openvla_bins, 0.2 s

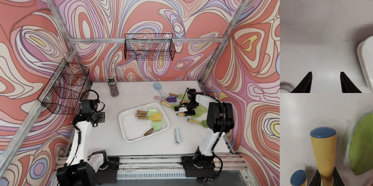R 375 175 959, -6 64 77, 1 -77 64, 21. L -274 167 806, -1 17 98, 100 -5 2, 50. Camera 892, -1 -63 -78

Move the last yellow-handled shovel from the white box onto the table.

128 128 127 128 128 127 0 128 128 128 128 128 128 137
